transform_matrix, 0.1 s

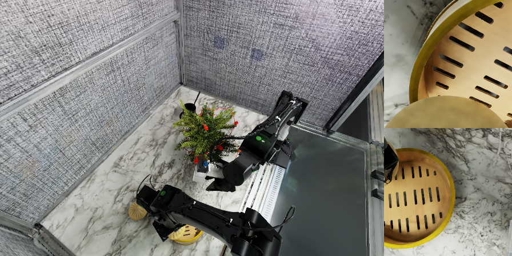R 179 145 219, 54 33 -77, 51 -86 -1, 39. L 232 308 109, -2 0 -100, -38 -93 0, 68. Camera 82 435 864, 33 -57 -75, -87 -50 0
right matrix: 0.669 0.508 0.543 0.179 0.388 -0.861 0.329 0.145 0.635 -0.009 -0.773 0.219; gripper: 0.039
left matrix: 0.927 -0.375 -0.017 0.232 -0.375 -0.927 0.004 0.308 -0.017 0.003 -1.000 0.109; gripper: 0.068

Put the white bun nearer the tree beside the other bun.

right matrix: 0.683 0.465 0.564 0.182 0.351 -0.885 0.305 0.154 0.641 -0.010 -0.768 0.207
left matrix: 0.954 -0.301 -0.009 0.265 -0.301 -0.954 0.007 0.336 -0.010 -0.004 -1.000 0.106; gripper: 0.062
